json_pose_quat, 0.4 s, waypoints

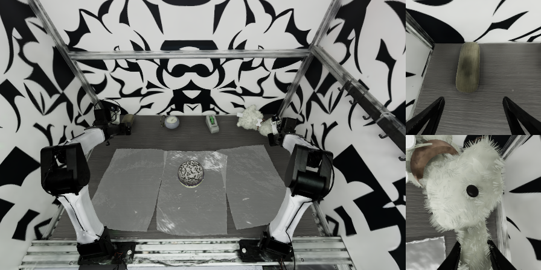R 504 -465 66, 61 -19 -77, 1 -97 25, 29. L 568 385 93, 72 8 -69, 4 -100 -8, 88. Camera -55 -56 800, 62 -1 -78, -1 -100 0
{"right": {"position": [0.504, -0.465, 0.066], "rotation": [0.116, 0.940, 0.044, 0.318], "gripper": 0.029}, "left": {"position": [0.568, 0.385, 0.093], "rotation": [0.043, -0.920, -0.005, -0.389], "gripper": 0.088}}

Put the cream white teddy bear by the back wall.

{"right": {"position": [0.523, -0.457, 0.052], "rotation": [0.080, 0.928, 0.066, 0.357], "gripper": 0.000}, "left": {"position": [0.568, 0.385, 0.094], "gripper": 0.089}}
